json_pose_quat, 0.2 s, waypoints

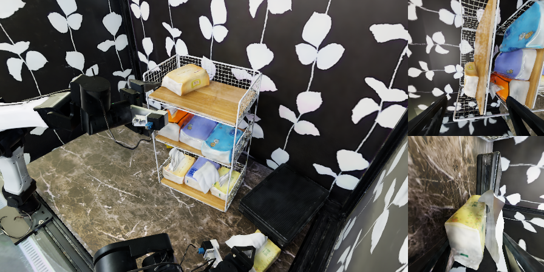R 330 -410 60, 92 -9 -39, 38 -5 92, 81. L 362 -55 443, 98 -9 -17, -18 -11 -98, 95. Camera 7 -513 800, 59 49 -64, 64 -77 0
{"right": {"position": [0.330, -0.410, 0.060], "rotation": [0.409, 0.620, 0.555, 0.374], "gripper": 0.081}, "left": {"position": [0.362, -0.055, 0.443], "rotation": [0.404, -0.548, 0.532, -0.503], "gripper": 0.095}}

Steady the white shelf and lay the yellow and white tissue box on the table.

{"right": {"position": [0.333, -0.408, 0.062], "rotation": [0.412, 0.614, 0.558, 0.377], "gripper": 0.089}, "left": {"position": [0.363, -0.053, 0.422], "rotation": [0.440, -0.535, 0.567, -0.446]}}
